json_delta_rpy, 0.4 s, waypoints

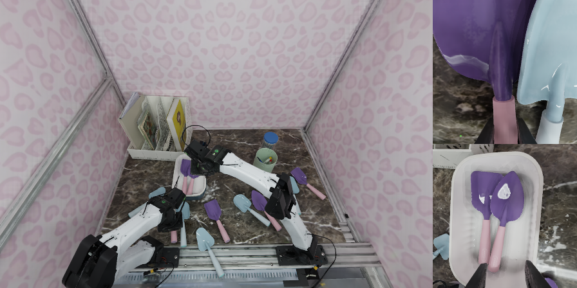R 327 127 167, 38 27 -88, 9 -96 -26, 35. L 118 243 18, 1 0 -100, 16 -99 1, 22. Camera -119 60 894, 64 -2 -77, -2 -100 1

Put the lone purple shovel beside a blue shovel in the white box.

{"right": {"position": {"x": -14.3, "y": -61.6, "z": -3.1}, "rotation": {"roll": -5.4, "pitch": 2.3, "yaw": 9.7}}, "left": {"position": {"x": -3.1, "y": 22.7, "z": 6.7}, "rotation": {"roll": 0.5, "pitch": 0.4, "yaw": 0.7}, "grip": 0.00}}
